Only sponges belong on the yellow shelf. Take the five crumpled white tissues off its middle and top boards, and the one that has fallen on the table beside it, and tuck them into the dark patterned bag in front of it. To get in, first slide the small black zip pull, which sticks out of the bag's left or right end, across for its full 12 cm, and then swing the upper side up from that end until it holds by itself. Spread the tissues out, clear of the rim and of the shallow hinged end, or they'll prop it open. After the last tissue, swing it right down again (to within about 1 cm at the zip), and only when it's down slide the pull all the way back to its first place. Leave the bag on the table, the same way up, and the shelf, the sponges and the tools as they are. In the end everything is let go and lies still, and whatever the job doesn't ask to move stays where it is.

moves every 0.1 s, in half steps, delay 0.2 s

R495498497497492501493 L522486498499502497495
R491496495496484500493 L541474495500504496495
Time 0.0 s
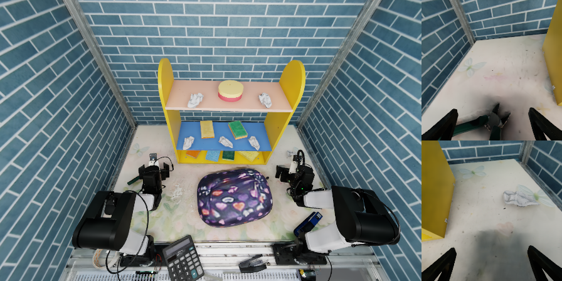C551 R602690359513550586599501485093 L426681358468537587595520525094

R486492493496474500488 L562454494500506491491
R485482494496470500491 L567438497503504490493
R481480497498470499495 L552444500503500490500
R478480499496468500490 L549448501500498491500
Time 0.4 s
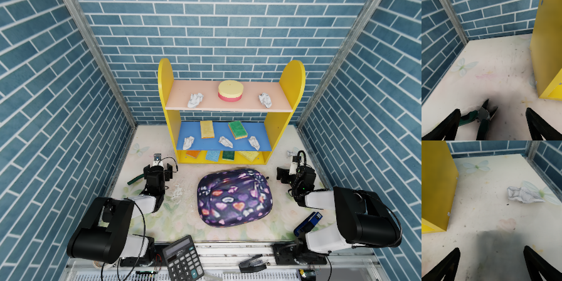C551 R601691357505554584600501493079 L436678357476539589597518519083

R477478501496464500490 L550454499496496491500
R477474501496462498495 L561446501497498489500
R474472498496458498491 L562436506499498488500
R470476493494456499492 L558436510499498488500
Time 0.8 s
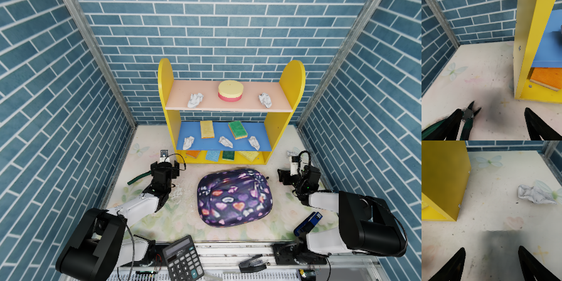C551 R599690356493557582600502507069 L447671357482541589598513514083

R472478494494458499495 L546446511498496490500
R467476489494454499493 L544446519498498492500
R465478486492450498493 L547448527496498491500
R471480487495460497500 L533462524497496494500
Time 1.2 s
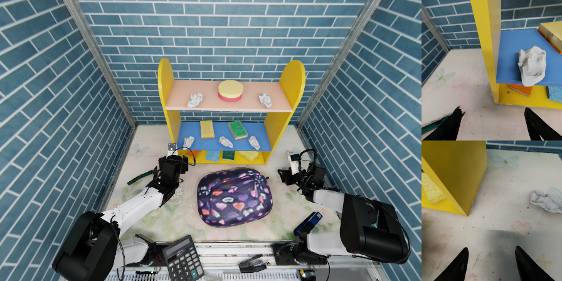C551 R596688355478560577597502526058 L458662359487542590599508511083

R469478486495456497494 L529466527497498494500
R466482480492452498494 L523470528497498494500
R464476479490446497492 L527464535497498494500
R461480475488442496495 L531460535499500493500
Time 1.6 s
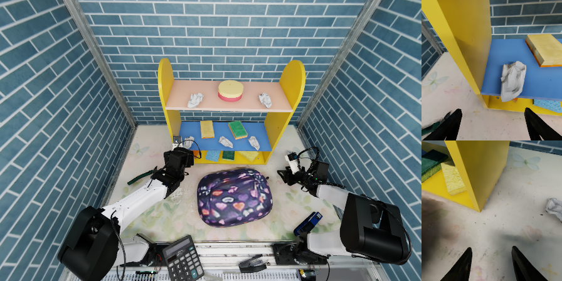C551 R593686354465563569590501544049 L463657364489545589599505510083

R459492467484440496494 L526468527499502493500
R457498461481440497500 L521478520
R457498457481440497500 L514484512
R455494456483440498500 L509486509
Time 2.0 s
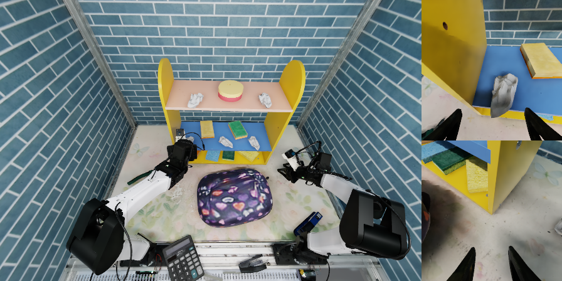C551 R589682354453568556575497566041 L467653368491546588600502509083

R453492452483438498500 L508484506
R453490452483438498500 L508484506
R449488450483438498495 L508482506
R448488448483440498495 L508482506
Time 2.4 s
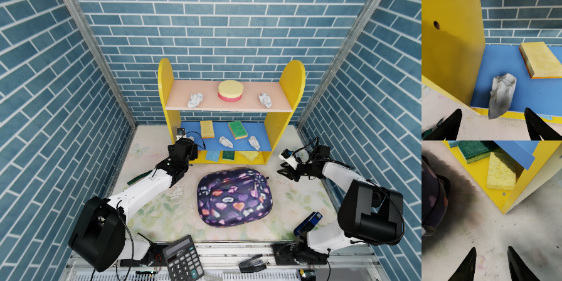C551 R587680352445573539555496584041 L467654369491547588600503509083

R451488447484442496500 L506484506
R456490447483442493500 L503490504
R462490448484446492500
R469492447482448491500
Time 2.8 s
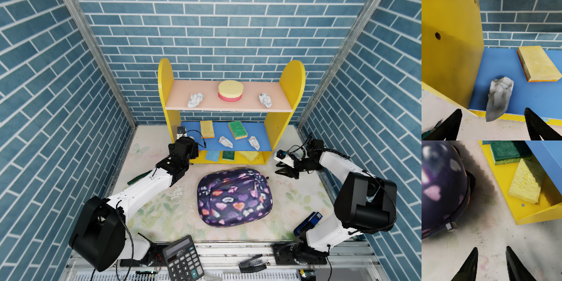C551 R581678350440577522529495596036 L468651370492546589600501509083

R478496452482464495500
R481496454482468495500
R481496454482470495500
R482496461484474496500
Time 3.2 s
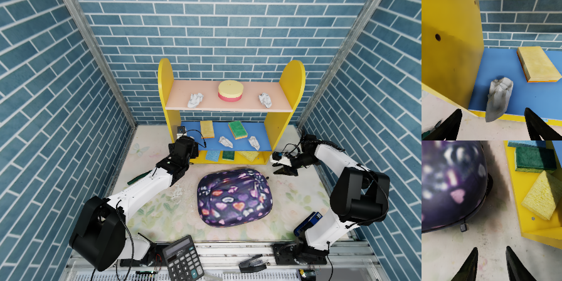C551 R578677347440580509508495599036 L468652370491546588600501509083

R482494461484476496500
R482496461484476496500
R484494462484476496500
R483494464484476496500
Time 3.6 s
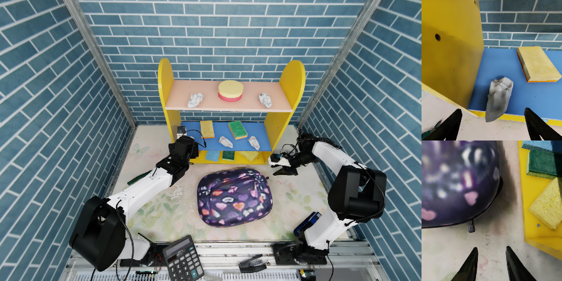C551 R576676346443582503496494600036 L468652370492546589600501509083

R487496464483482498500
R489496465483484498500
R491498466482490500500
R492498468482494500500
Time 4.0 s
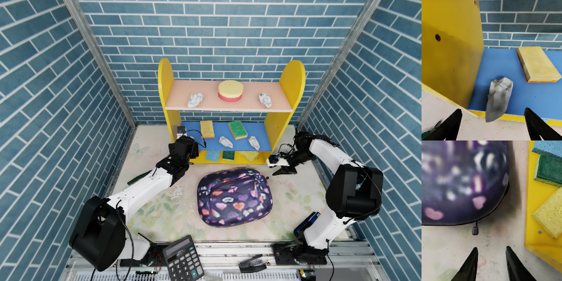C551 R574675345445583498487494599036 L468651370492546589600501509083

R494498469483496502500
R494498469483496502500
R493498474486496501500
R495496479488498501500
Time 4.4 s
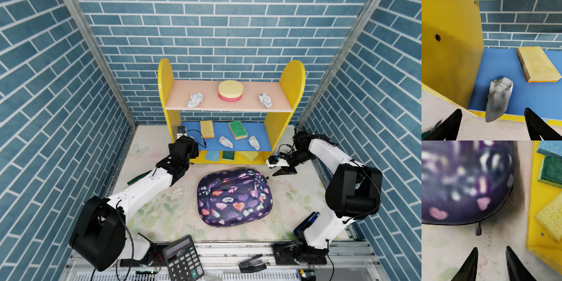C551 R574676344445583495485496599036 L468651370492546589600501509083

R497496485491500500500
R498498490493500501500
R500500496
hold
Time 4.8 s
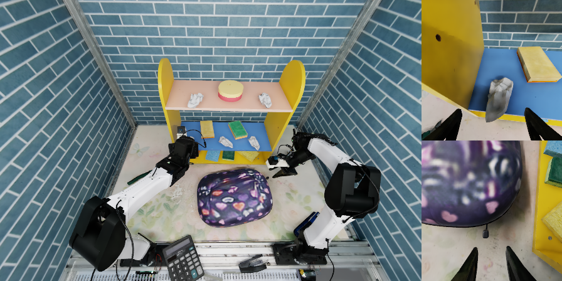C551 R573675341445583490484501599036 L468651370491546589600501509083

hold
hold
hold
R499510497503506504500 L503504506494506499500
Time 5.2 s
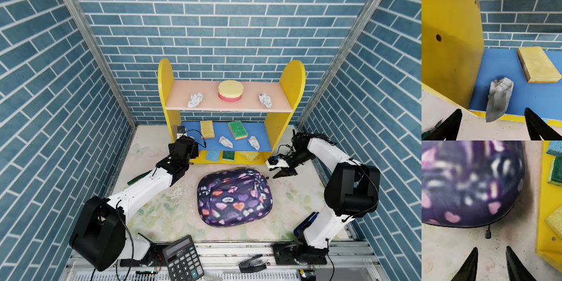C551 R573675341445583489484502599036 L468651370491546588600501509083

R499522493500512509500 L508506511485514499500
R495534488501516512500 L514520525478522499500
R489534492503518515500 L516536533471528498500
R485524503507516513500 L513558539475524500500
R484514514510512510500 L512570538481518501500
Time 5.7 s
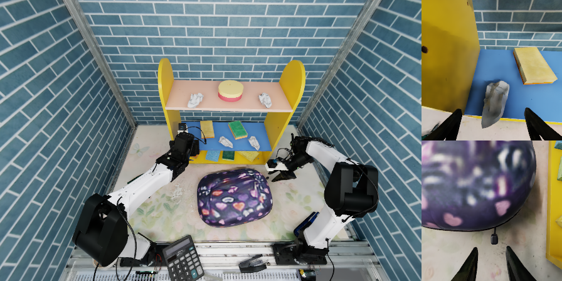C551 R572681337443581487486507599036 L470651374497551586600500504083

R484502517512510507500 L511562531488514501500
R489496512511508506500 L508542532496510498500
R491492509508506506495 L504508527504506497495
R490488506508504506495 L499496520506504497495
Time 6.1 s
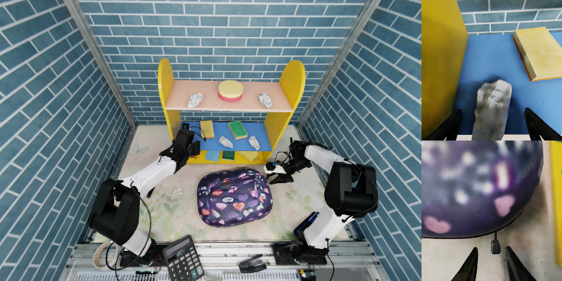C551 R572685338441580490490505599035 L472663379501559580600501497082

R491488504508504506493 L496496512504502497493
R491488504508504506493 L498496508504504497493
R492488502506504506493 L499496506504504497493
R494492503504502505493 L499496506504504497493
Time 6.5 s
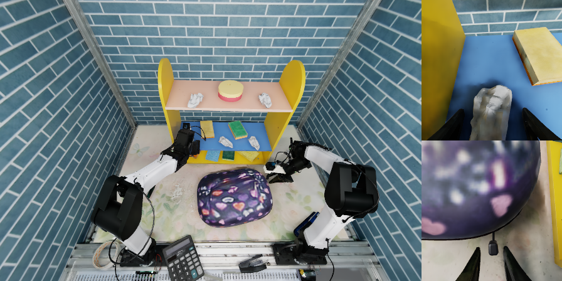C551 R571684338440580492491503600027 L472663380502559581600501497074

R497496501501502503493 L499498506501502498493
R498502499499500502493 L499500502500502500493
R501502498500500500493 L500502500500502500493
R501502498500500500493 L500502500500500500493
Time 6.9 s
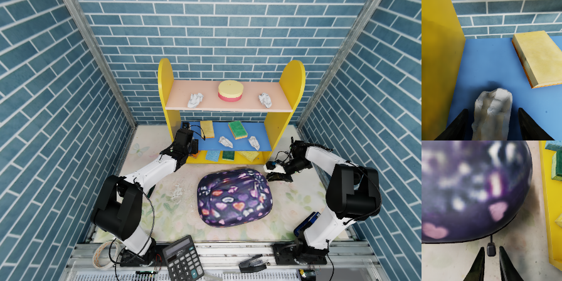C551 R571683339439579494492501600017 L472662381503558582600500496064

R501502498500500500494 L500502500500500500493
R502500501500500500495 L499504497500500500493
R501500498498500499495 L499504497500500500493
R501500498500500500495 L499504497497500501493
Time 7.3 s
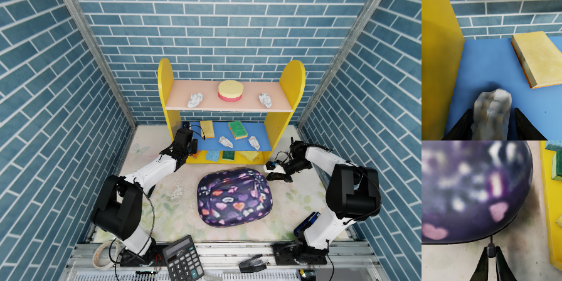C551 R570683339438579494492501600009 L472662381504557582600500495053

R501500498500500500495 L499506497497500501493
R501500498500500500506 L497506496497500501493
L497506496497500501493
L499506497497500501495
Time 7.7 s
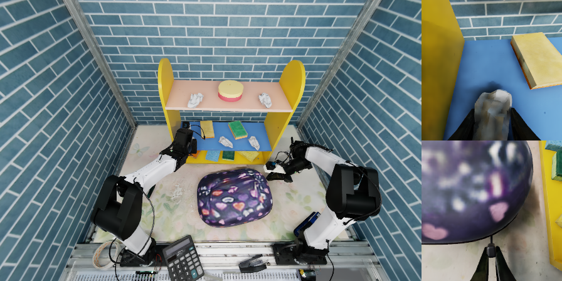C551 R570683339438579494492501600009 L472661381504557582600500495046

L499506497497500501495
R502502483 L498488490497500501506
R503504468 L497468485
R504506450 L497450480
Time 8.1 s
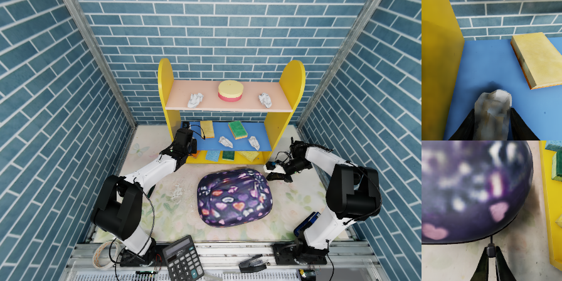C551 R570683338438579495492501600009 L472662381504557582600500495045

R503506443 L499430477
R505506439 L500434482
R506508438 L503442490505500498500
R506508438 L503458495505498498500
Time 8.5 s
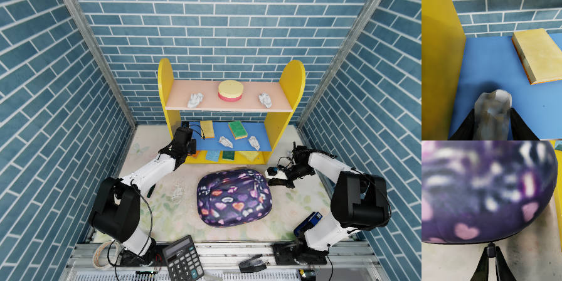C551 R571683328438579495493501600009 L471658379503560580600501495045

R506508438 L505466496
R509508437 L504464497506498497500
R508508438 L503462499508498498500
R506508454 L502462501508498498500
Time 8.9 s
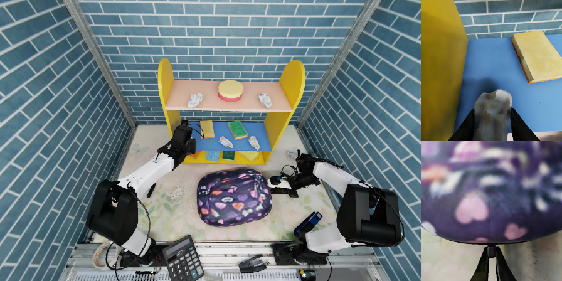C551 R571684319438578496494500600009 L471658378503561579600502495045

R505508460496494498500 L502470501508498498500
R506508463496494498500 L502482501
R507508461496496498500
R508508464497496496500
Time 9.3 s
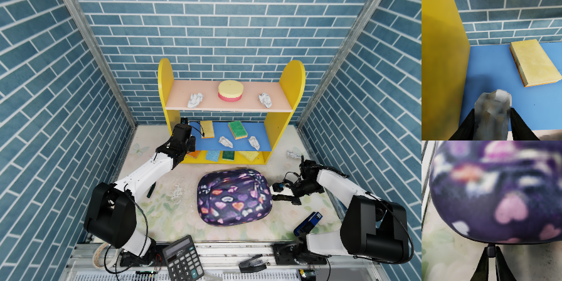C551 R571684313437578496494500600009 L471653378503558582600501496045

R507508474497496496500 L502504501
R507508479496496495500 L502504501
R508508477496494495500 L502504501
R508508472495494497500 L500504500
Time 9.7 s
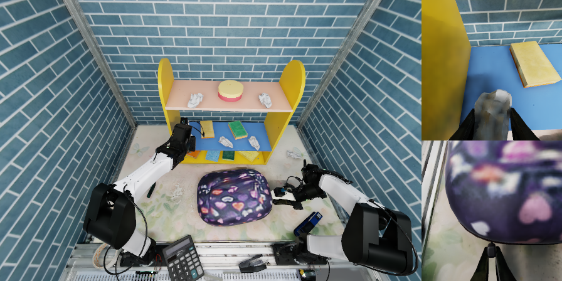C551 R572684310437578497494499600009 L471653378503558582600501496045

R508508472495494497500 L500504500
R509504480496496495500 L500504500
R507500486496496495500
R508500489496496495500
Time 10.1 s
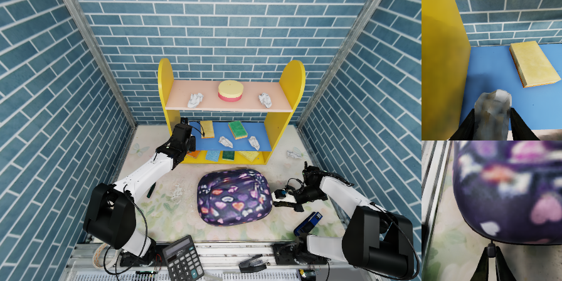C551 R572684307437578497494499600009 L471653378503558582600501496045

R507502490496496495500
R508502493496496495500 L500504500
R508502493496496495500 L500504500
R508502493496496495500 L500504500
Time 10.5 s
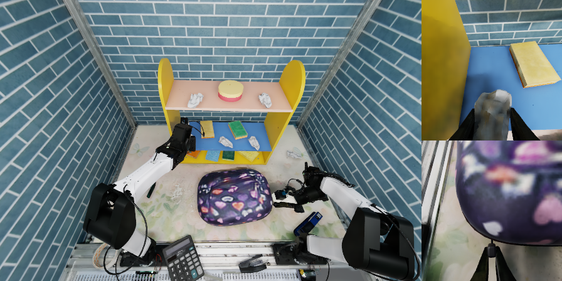C551 R572683307437578496493499600009 L471653378503557582600501496045

R508502493496496495500 L500506500
R508502493496498495500 L500506500
R508502498 L500506500
R507502499 L500506500
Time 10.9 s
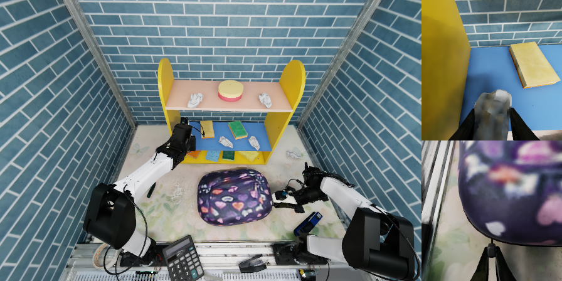C551 R572683306437578495492500600009 L471653378503557582600500496045

R506502501 L500506500
R504504500 L500506500
R504504500 L500506500
R503504499 L500506500
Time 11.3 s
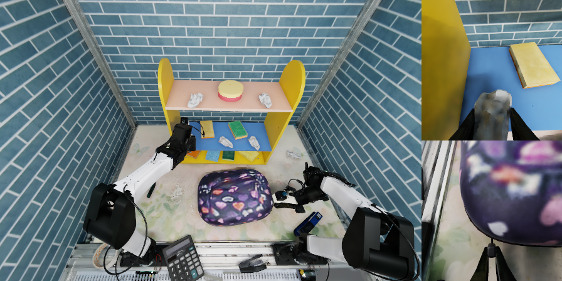C551 R572683306438578495492500600009 L471652378503557582600500496045

R503504499 L500506500
L500506500
L500506500
L500506500
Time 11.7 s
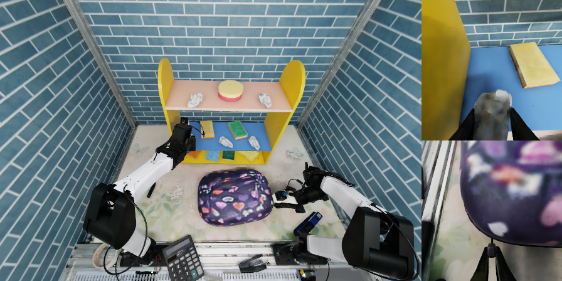C551 R572683306438578494491500600009 L471653378503557582600501496045

hold
hold
hold
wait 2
R502500501500500500514 L496476482503500499500
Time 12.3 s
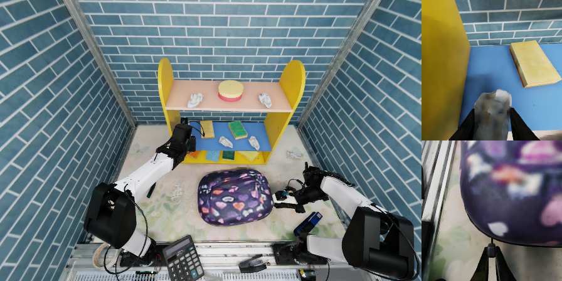C551 R572683306438578494491501600009 L471653378503558582600501496045

R502500501500500500513 L491452466505500498500
R511494506503502504506 L486428450509500500500
R516486513504504509500 L484404440512500499500
R523482517504504509500 L482398436513500500500
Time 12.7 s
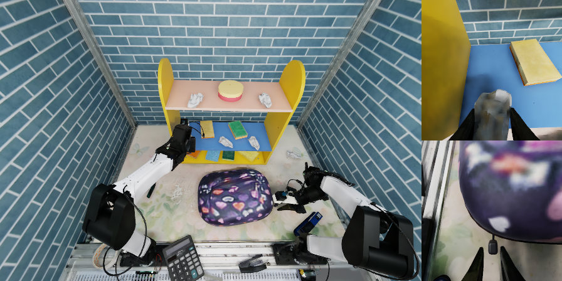C551 R574685306441580493493503600021 L470651376503557582600501496045

R513482514506498510500 L483430450506498501500
R500488521507504513495 L481438454504498502500
R493494530507510517495 L481436454503498504500
R490498544508518520493 L480414449505498503500
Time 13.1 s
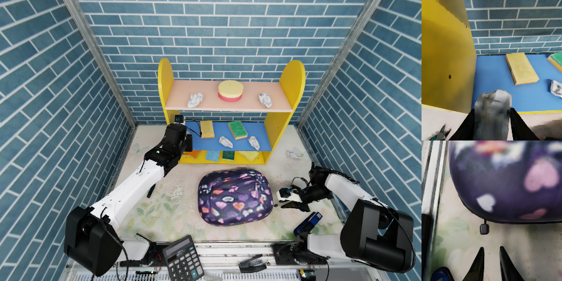C551 R579684308440580496498504600018 L469638369504551586600499496045

R489496546510516519495 L482408457511500501500
R485494553515520519494 L480396460513500500500
R483492557516522522495 L479400462511500501500
R483494561515524524500 L480396460510498503500
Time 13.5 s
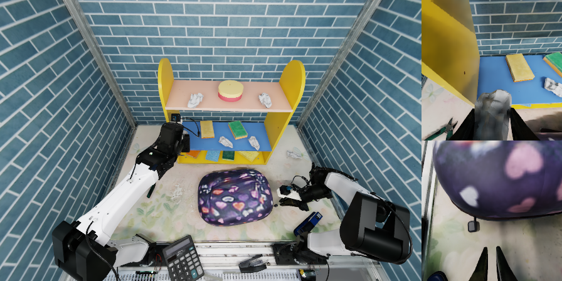C551 R579686311437578498505506600009 L467629363504549587600499496045

R484494551513520523500 L482410466508498502500
R476492541514516521496 L479408471508500502500
R468488535514512521500 L476406476507500504500
R462490530513510523500 L475396480507500504500
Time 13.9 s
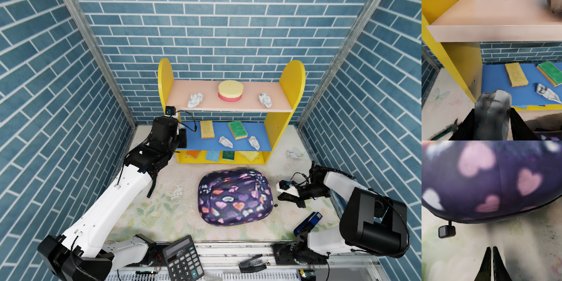C551 R579688318434575507517505598000 L466616360504545589600499496045

R465488524514506521500 L479418484505500503500
R456484520514504521500 L479430493503500504500
R449482516513500523506 L480442499499500506500
R450480514514500521500 L483444502
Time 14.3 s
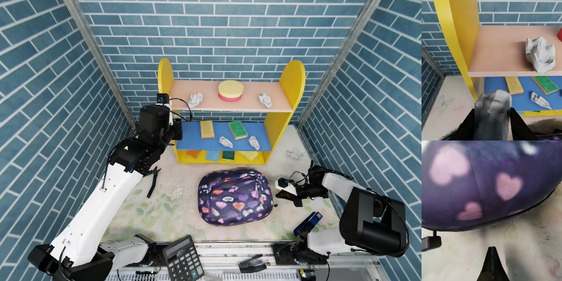C551 R577689319432573511521505598000 L464603359504540592600498496045

R454470514517500523500 L485446499501502503500
R456462515518500525500 L487454495
R459452514517498527500 L489470494
R460448511517498527500 L493480492
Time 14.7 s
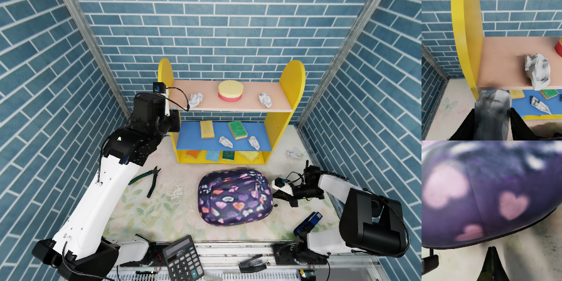C551 R573688320429570512522506597000 L462595361503539592600499497045

R468454510516498525500 L494492490
R467450507515496526500 L494490490
R465450506515496528500 L494488490
R465446506515496528500 L494486490
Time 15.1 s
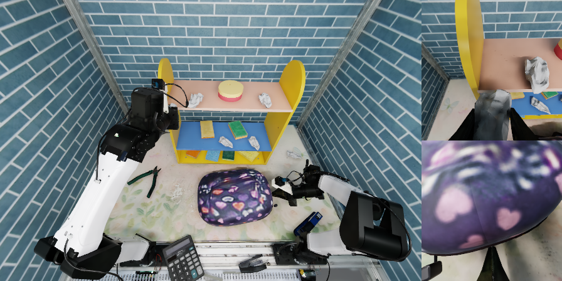C551 R571686320427567514523505597000 L462594361503540591600499497045

R468450505515496526500 L495486493
R469448506516496525500 L497488494
R468446508516496525500 L497492496
R468446508516496525500 L499498497
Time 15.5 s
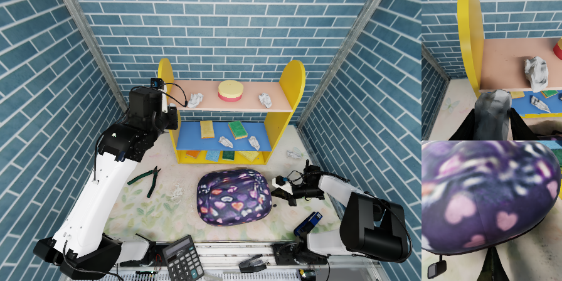C551 R569684320424563514523506597000 L462593361504540591600500496045

R470446509516496525500
R473452508515496524500 L498496499
R473454508514494521500
R476458507515494519500
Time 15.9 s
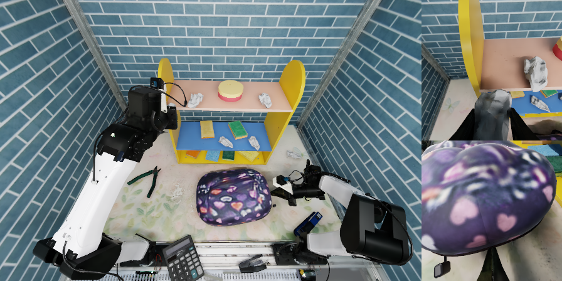C551 R569682320422561515523506597000 L461593361504540591600500496045

R477460508516494517500
R477464508516496517500
R477464508516496517500
R479466509514496516500
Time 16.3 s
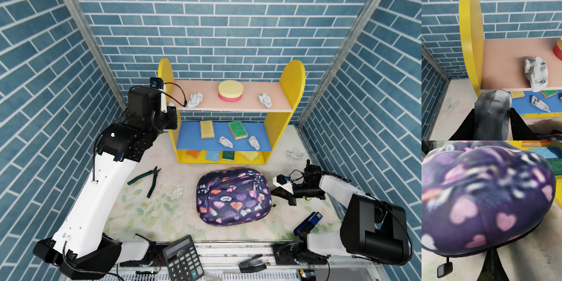C551 R568681320421560515523506597000 L461593361504540591600500496045

R483472507511496513500
R490482506508498511500
R494490503503500506500
R497496501
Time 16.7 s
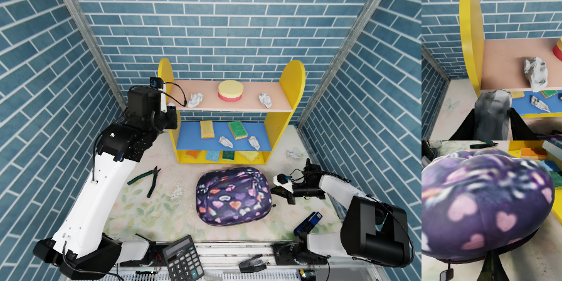C551 R566678321418554516521502598000 L461593361504540591600500496045

hold
hold
hold
R503504499
